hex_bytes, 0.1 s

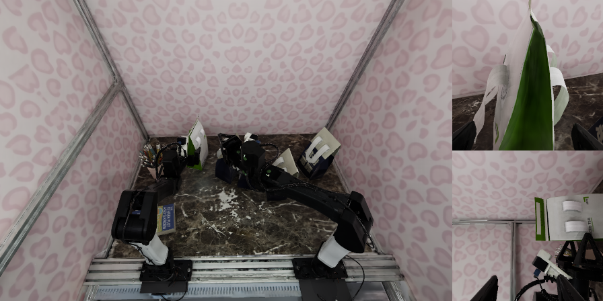R -25 545 496, -58 10 81, 10 99 -5, 53. L -184 702 597, 26 19 95, 96 -1 -27, 88. Camera 893, -1 77 64, 100 1 0

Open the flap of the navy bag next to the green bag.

81F8257D98038128036627CE8057977FE7F6801000
